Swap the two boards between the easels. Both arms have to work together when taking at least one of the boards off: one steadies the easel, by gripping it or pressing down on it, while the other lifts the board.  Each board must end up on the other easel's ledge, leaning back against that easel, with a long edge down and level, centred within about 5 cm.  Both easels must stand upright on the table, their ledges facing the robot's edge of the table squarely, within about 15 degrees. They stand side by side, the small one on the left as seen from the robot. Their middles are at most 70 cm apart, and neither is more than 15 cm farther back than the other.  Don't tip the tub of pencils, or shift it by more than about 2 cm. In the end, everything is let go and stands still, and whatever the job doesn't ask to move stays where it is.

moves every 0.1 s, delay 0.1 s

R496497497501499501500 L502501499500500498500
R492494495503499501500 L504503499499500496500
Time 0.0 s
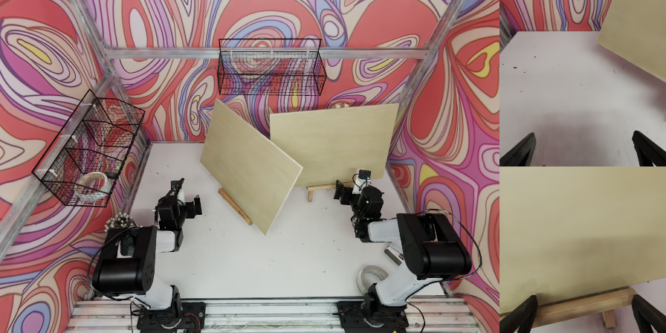C550 R598694393507529595600503492093 L440702383499543590600499501093

R480492488505497502483 L510506498498499489494
R469489483508496503483 L516509496497499484494
R461492481508494504473 L521510495496499480490
R462494482509495505482 L522511495495499479493
R467493486509497505490 L521511495495499479500
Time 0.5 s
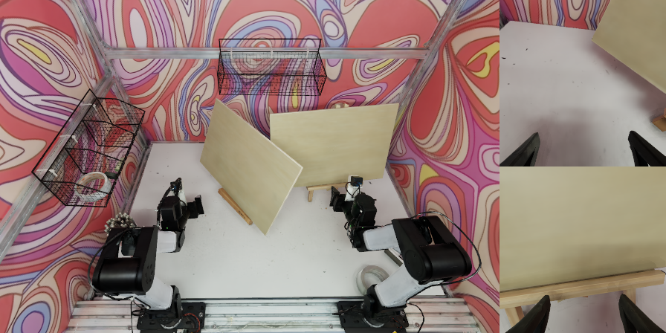C550 R586696387498527596600505501059 L444704382504545589599483504081

R468500489507498504488 L520510496495499479493
R469508491505498503489 L520509495495499479493
R471513492503498502494 L520507495496499479500
R473514496502499502500 L523506495495499477494
R473513501503500502500 L526504495495499474494
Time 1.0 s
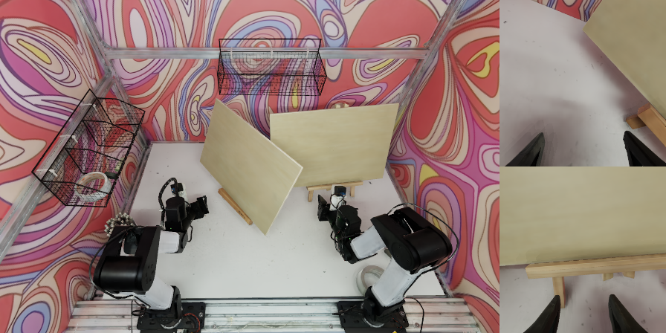C550 R572703382490526596599506509048 L451706381513547587592461507073

R479509506503501502500 L528502495495499472490
R485503511504502502500 L528501495494498471493
R494493511505503503500 L527500495493498470491
R497490507505503503500 L527498495493498470494
R499492504504502502500 L527498495493498470494
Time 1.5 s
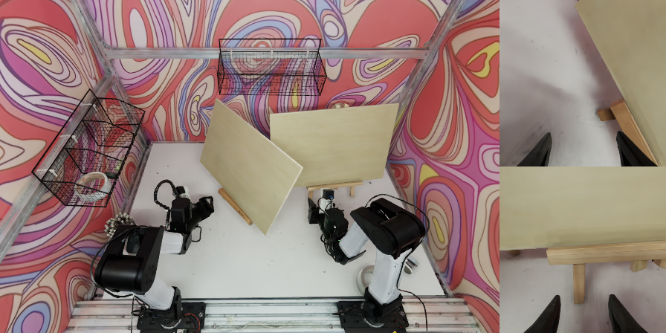C550 R566707383489527596599506510048 L461706379526547584574434514059

R499494503503501502500 L529497495492498470500
R499495503503501502500 L530496495492499471500
R499496502502501502500 L528495495492500474500
R499497502 L523495497494500478500
R499497502 L520494498495500482500
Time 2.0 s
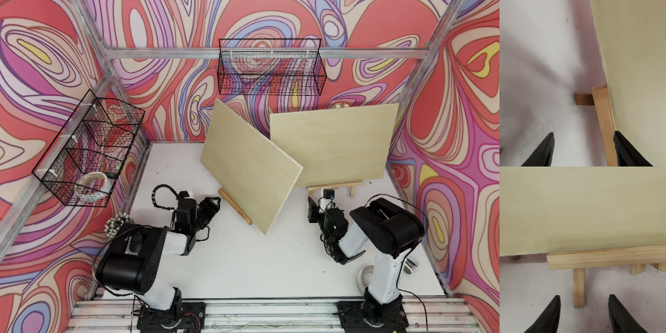C550 R566706384490525596599507509048 L470706377539546580549416524056

R498498501 L518494499496500485500
L517494500497501488500
L515493501498501489500
L513493502499501491500
L513492502500501491500
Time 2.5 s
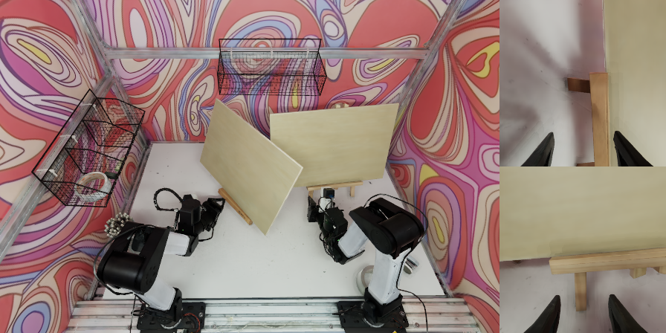C550 R566706384490524597599507509048 L475706375544545577538412530056

L513491503500501491500
L511491503501501493500
L508492504501501495500
L506492504502501497500
L505492505502501497500
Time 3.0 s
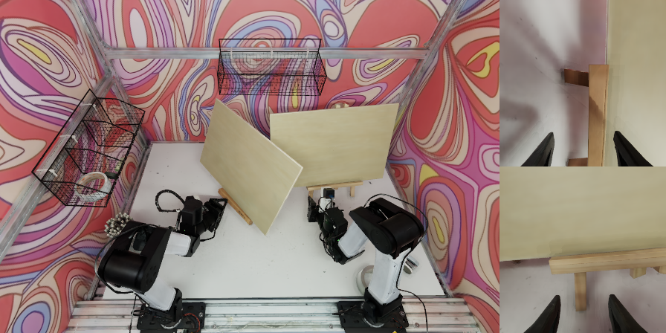C550 R566706384490524597599507509048 L478706375547545576532411532056

L505492505503502498500
L505493505503502498500
L504493504503501499500
L503495503
L501497502
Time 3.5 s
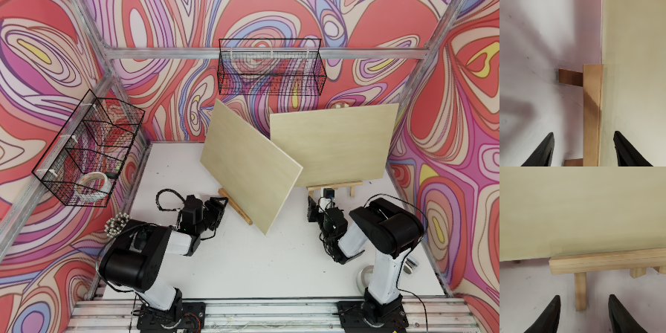C550 R566706384490524597599507509048 L479705375549543576531410530056

L500498501
hold
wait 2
R500501503 L500501502
R499502506 L502501504
R498504511 L505502508
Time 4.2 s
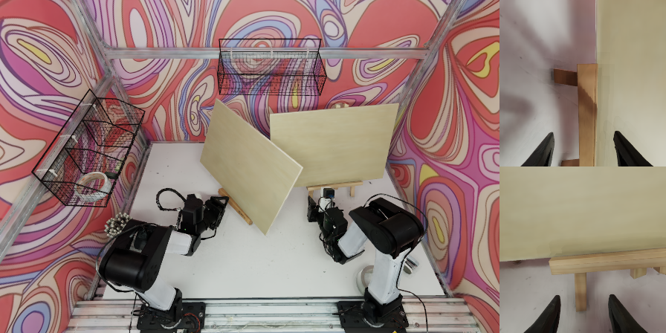C550 R565705385490523597599508509048 L479704376549542577531410529056

R497506515499499499500 L507502510501500499500
R499506511 L504502508
R499505510499499499495 L503503508
R500506509499499499495 L504502508
R499506511 L505501509
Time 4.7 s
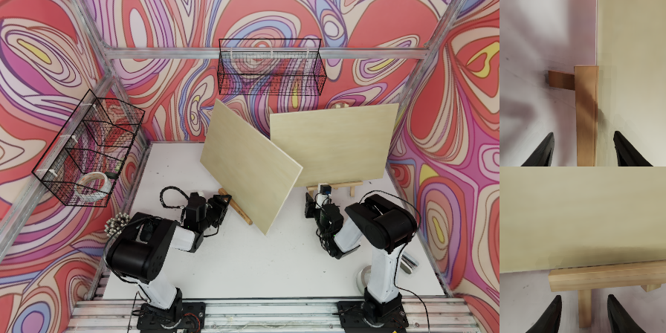C550 R564707389490523597599508508044 L482705379550541576530409529056

R499505509 L503501507
R500504508 L501502507
R500504507 L501503507
R500505508498498498500 L502505507
R499506507498498498500 L502504505500499501495
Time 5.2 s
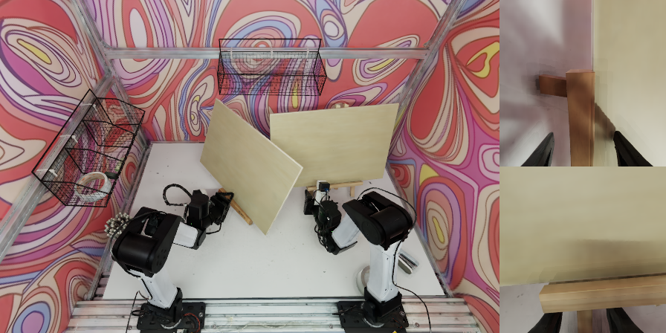C550 R564707393491523597599508508044 L484706382551540576530409528056

R499505505498498498500 L501504504499498501495
R500506503498498498500 L500504503
R501505501499498498500 L499504502
R501504501 L498504501
R501503500 L498505501
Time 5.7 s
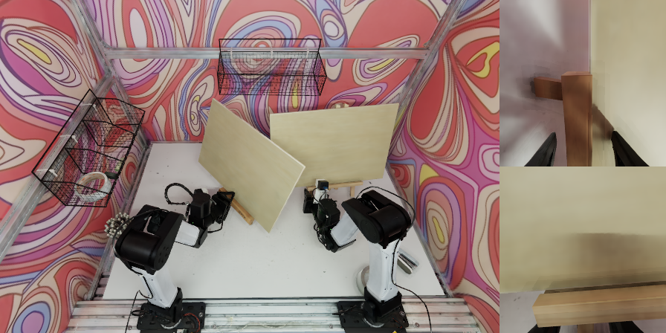C550 R563709394491524597599508508044 L484705383550540577530409527052

R500500501 L498505500
L498505500
L499504500
L499504499
L499504499
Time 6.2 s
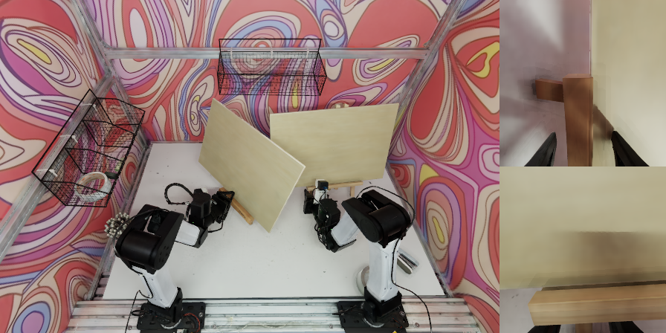C550 R563709394489524596599506509044 L484706383549540578530409528052

L499504498
L500504498
L500504498
L500503498
L500503498
L500503498
L500503498
L500502498
L500502498
L500502498
L500502498
L500502499
hold
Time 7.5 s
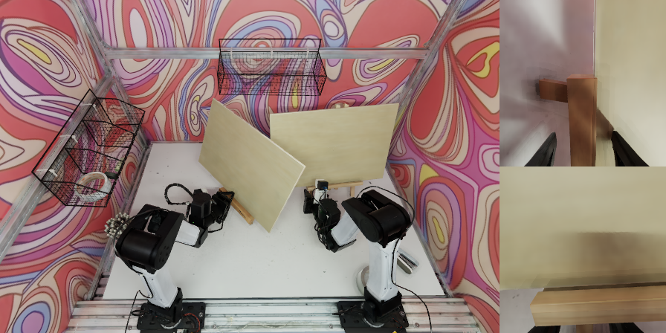C550 R563709395489524597599506510044 L484707383548542577531410530052

hold
L500498501
L500498501
R500500500499500500460 L500498501502501500460
R500500500500500500460 L500498501502501500460
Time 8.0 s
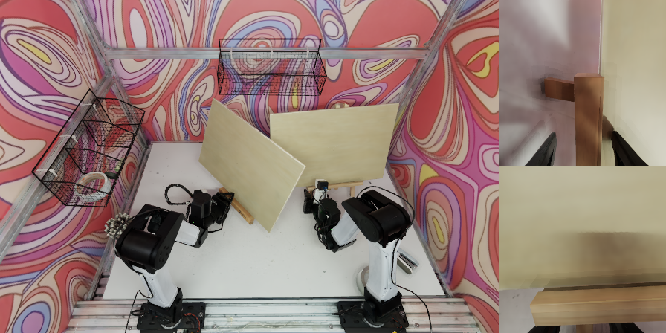C550 R563709395489524597599506510021 L484707383548542577531410530034

R500500500500500500479 L500497501502501500466
R500500499499500500487 L500500499500500500480
R500500499499500500487 L500500499500500499480
R500500499499500500487 L500500499500500499480
R501500500500499500490 L498500500
R503500500 L498500501500502500490
R507500500500496500490 L496499503499504500490
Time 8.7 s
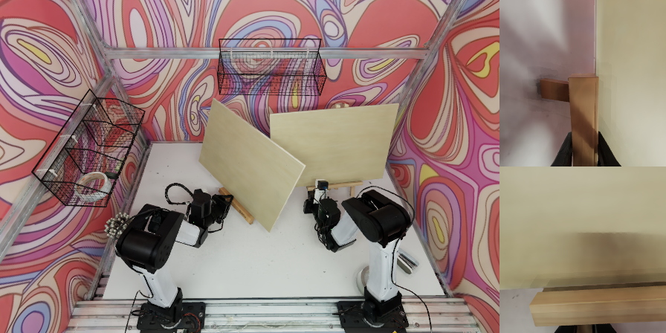C550 R564709395489524597599506510014 L484706383549541577531409528020

R510500500500494500490 L492499506499506500490
R514500499499491500490 L489499511498509501490
R516500498499489500490 L486498516498511501490
R519499498500487500490 L484498521498513502490
R520499497500485500490 L483499524498515502490
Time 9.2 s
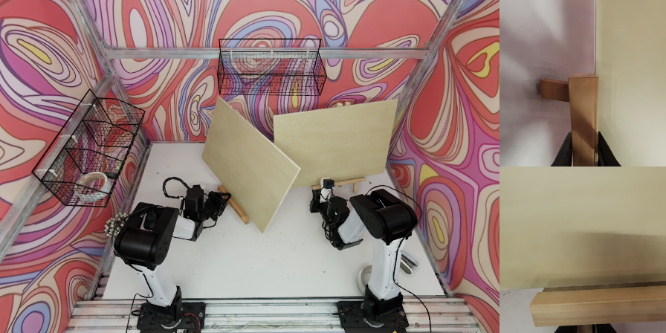C550 R570709396480524595598506519014 L480706387558542570534410526020

R520500497499483501490 L485499524499515502490
R519500496499482501490 L487499522499516502490
R518499496499482501490 L492500517500514502490
R517499497499481501490 L494500514500512501490
R518500498499480501490 L498500509500509501490
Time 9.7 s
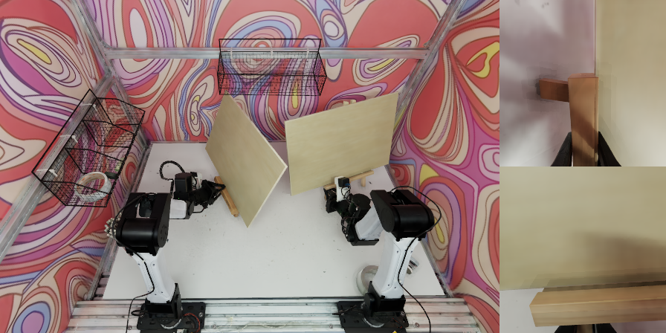C550 R582709397464524590593506535014 L475706396569543559539410520020

R519500499499480501490 L499500506500507501490
R519500499499479501490 L500500503499505501490
R518500498499479501490 L501500501499503500490
R516501497500479501490
R512502496500480501490
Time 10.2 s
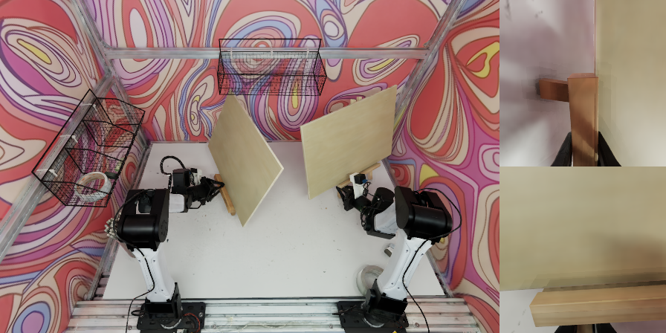C550 R595708399448524582585508551014 L474706398571543556541410518020

R506502495500482501490
R503502495500484501490
R501502495500486501490
R500502494500488501490
R498502494500489501490
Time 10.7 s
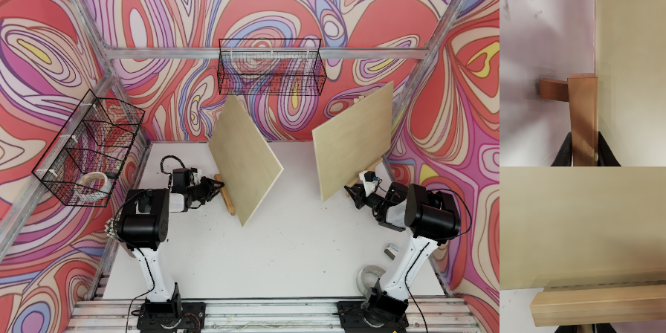C550 R601708399439524575579508561014 L474706398571544555541411518020

R499502494500490501490
R500502495500490501490
R498502495500490502490
R496502494500491502490
R495502494500492502490
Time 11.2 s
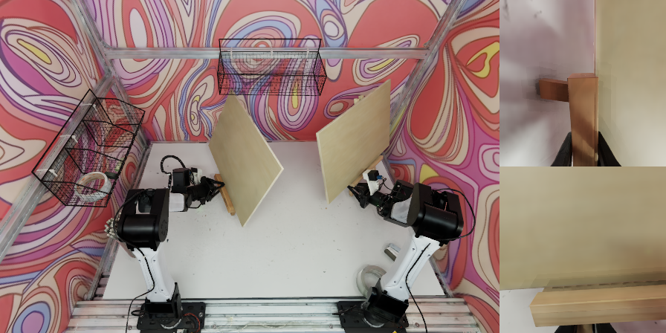C550 R604708400435525571575507566014 L474706398571544555541411518020

R495502494500493502490
R494502494500494502490
R493502494500495502527 L501499500500500500532
R493502495500495502527 L501499500500500500532
R493502495500495502522 L500499500500500500526
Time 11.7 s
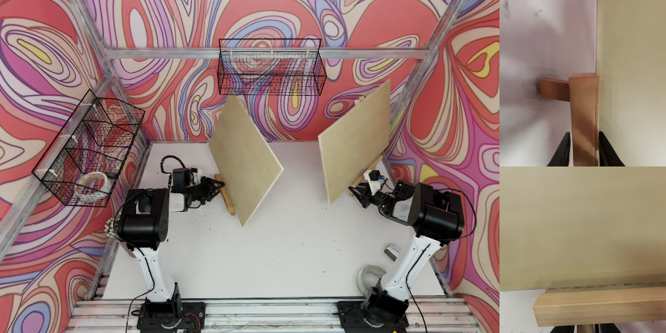C550 R604708399433525570573507568039 L475707397572544554540411520050

R494503496499496502500 L498496503
R495503496499497502500 L498495503503500501500
R496504497 L499496503503500501500
R498503499 L499496503503500501500
R499502499 L500496502503500501500
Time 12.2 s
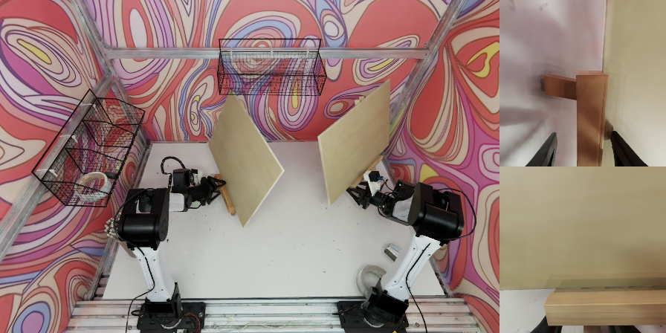C550 R603708398430523568571508570041 L475707397572544553540410521051

L499496503503500501500
L499496503503500501500
L499496503503500501500
L500496502
L500497501
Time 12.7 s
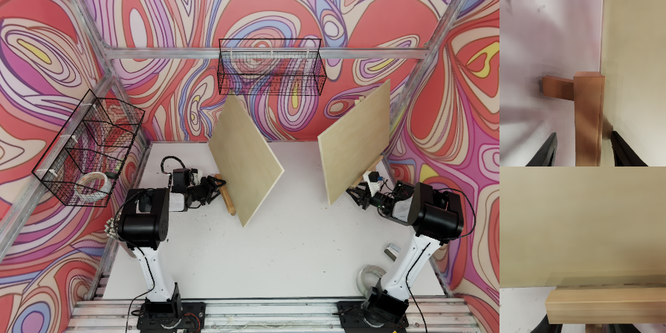C550 R603709398430524568571508570041 L475707397572544554540410519051

L499498501
hold
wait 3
R502499498 L497498497
R505498495 L494496495
R509495485 L488491490
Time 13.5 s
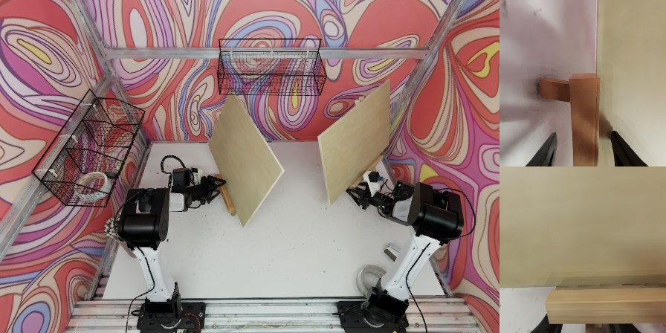C550 R603709398430524567571508570041 L475706398572543554541410517051

R512490476501501499500 L482488484500500501500
R507483465504501498500 L482486483501499503500
R499477459506500496500 L486486483501499505500
R493477463507499496500 L492490486501500505500
R486479466508497495500 L496491491502499507500
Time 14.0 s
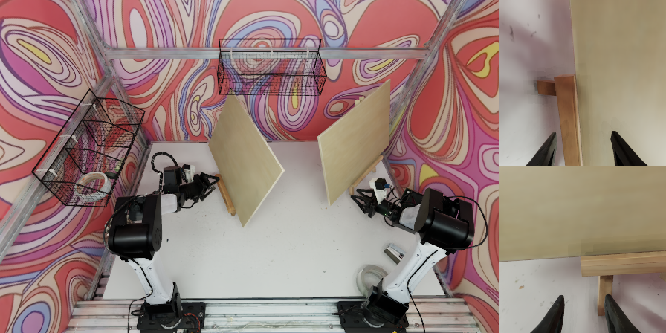C550 R604705386432524569572505569041 L469696396570541559544411510051

R481481466508497495500 L497493496503497509500
R476481463508497495500 L498492498504495510500
R483484473507498496500 L498495498502496508500
R480484477508496495500 L501494498503496509500
R476485477509495494500 L502494500504495510500
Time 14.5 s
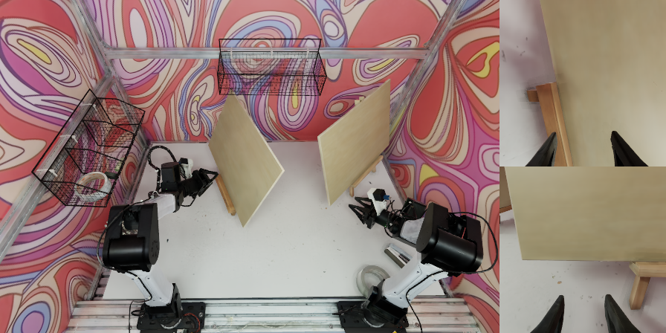C550 R597700374431523569570497571041 L468690397564541565552415503051

R468485470509494494500 L503490501506495512500
R476487477509495495500 L501492500505495510500
R475489480509495494500 L500491501506494510500
R472491480509494494500 L500490502506494511500
R465490474509493493500 L502487502508494512500
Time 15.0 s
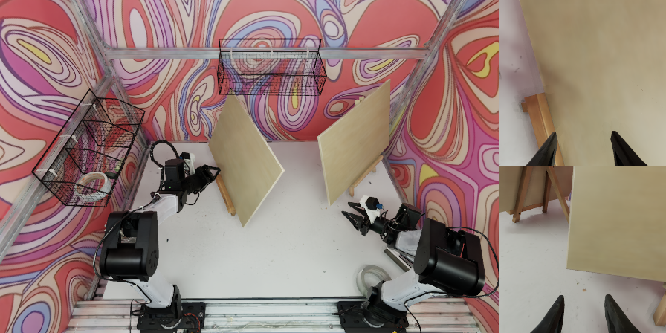C550 R585696364426521564563488577041 L470684398556541572562421497051

R476491482508496494500 L500490501506495510500
R476494486508496493500 L500487502507494510500
R473497488507496493500 L500485502508494511500
R465498485507495492500 L503481502510494512500
R464497492507496491500 L504475502513493513500
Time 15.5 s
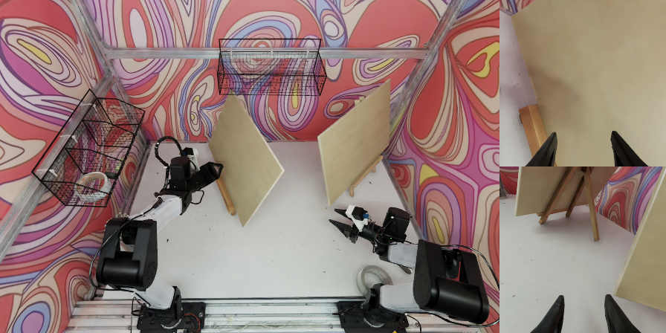C550 R570693356419521555551477583041 L473677398549539578571431490051

R464497500506497491500 L504473503514492514500
R470499506504500492500 L503474504513492513500
R473500516503503493500 L502473504514492513496
R473498526503506493500 L501471505515491513500
R473497532503507493500 L502468505515492513500
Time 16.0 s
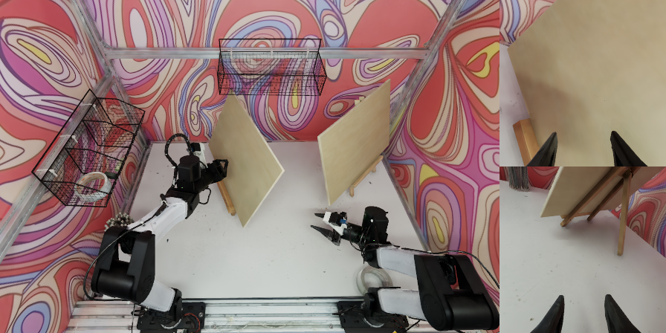C550 R553695354416527546538470587041 L477669398539534586582445484048

R474496537503509493500 L504466504515492512500
R477496541503511494500 L503464504516492512500
R476498543502512494500 L504463503516491512500
R485497535502511496500 L501471503513492509500
R486497535503512496500 L501470502513492509500
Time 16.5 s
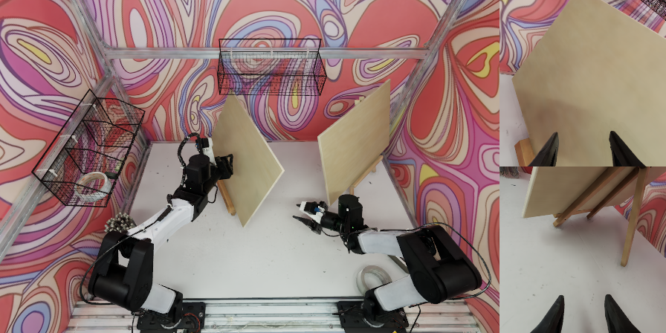C550 R540696365419535548537466587041 L482660398531524592590460480048

R485499538503513497500 L502469501513492509500
R478500543503513496500 L505465500514492510500
R485498536503512498500 L504467500512493508500
R489496539504514498500 L503466500513492508500
R490497542504516499500 L504467499513491509500
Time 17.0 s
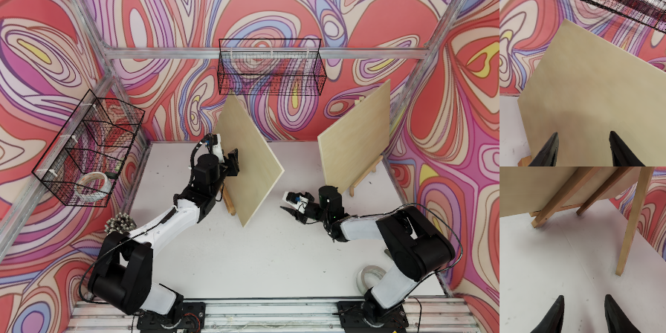C550 R532699376426539554542463583041 L486652398524516596594474480048

R485499548504517499500 L508465497514491510500
R490497539504514500500 L505470498511492508500
R495496541505515500500 L506468498512491509500
R497495545505517500500 L509466497513489511500
R495494544505516501500 L511469496512490510500
